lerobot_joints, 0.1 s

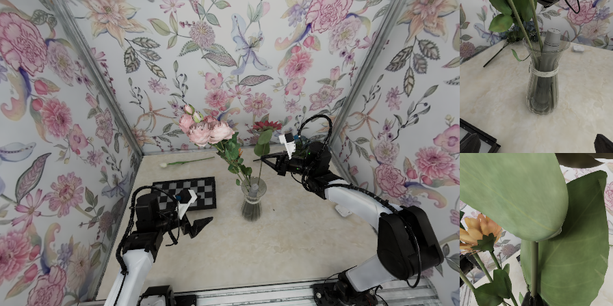R joints 14 91 60 26 -52 26, 396 -75 294, 43 90 -5, 78 -40 -48, 3. L joints 0 53 34 -12 59 27, 250 161 221, 44 -86 -27, -89 -46 1, 95. Camera -78 71 832, 69 -2 -72, -7 -100 -3
{"right_j1.pos": 13.9, "right_j2.pos": 90.6, "right_j3.pos": 59.7, "right_j4.pos": 26.0, "right_j5.pos": -51.6, "right_j6.pos": 25.6, "right_grip.pos": 3, "left_j1.pos": 0.4, "left_j2.pos": 53.5, "left_j3.pos": 34.0, "left_j4.pos": -12.0, "left_j5.pos": 59.1, "left_j6.pos": 27.0, "left_grip.pos": 100}

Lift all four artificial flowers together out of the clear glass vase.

{"right_j1.pos": 14.5, "right_j2.pos": 96.1, "right_j3.pos": 67.5, "right_j4.pos": 20.5, "right_j5.pos": -58.9, "right_j6.pos": 21.9, "right_grip.pos": 0, "left_j1.pos": 0.4, "left_j2.pos": 53.5, "left_j3.pos": 34.0, "left_j4.pos": -12.0, "left_j5.pos": 59.1, "left_j6.pos": 27.0, "left_grip.pos": 100}
